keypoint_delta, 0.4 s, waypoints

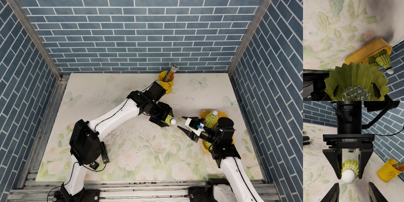R 145 716 377, -81 19 55, 46 -38 81, 43. L 91 763 418, 62 78 0, 46 -37 80, 47. Camera 926, 1 82 57, 100 -1 0

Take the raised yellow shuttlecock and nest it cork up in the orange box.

R499504499502499503498501496 L498491498498501494505497505
